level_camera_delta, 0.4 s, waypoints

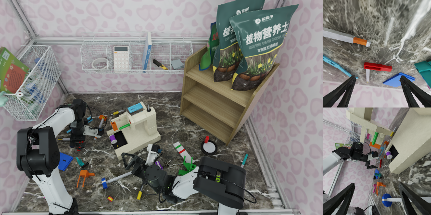R -144 750 343, -72 15 68, 32 94 14, 94. L -422 827 481, -23 97 1, 15 5 -99, 93. Camera 879, -1 77 64, 100 1 0

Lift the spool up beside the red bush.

R500500500500500500500 L528495503508461483459
